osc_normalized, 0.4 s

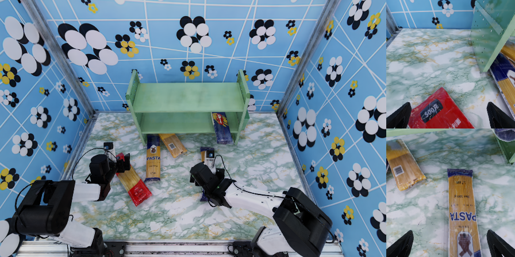R 297 -107 101, 77 7 -64, 0 -100 -10, 92. L 381 301 84, 90 0 -43, 1 -100 2, 93. Camera -115 -54 886, 64 0 -77, 0 -100 0

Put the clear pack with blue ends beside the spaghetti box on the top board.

[-0.029, -0.033, -0.046, -0.044, 0.031, -0.004, -0.99, 0.000, 0.000, 0.000, 0.000, 0.000, 0.000, -1.00]
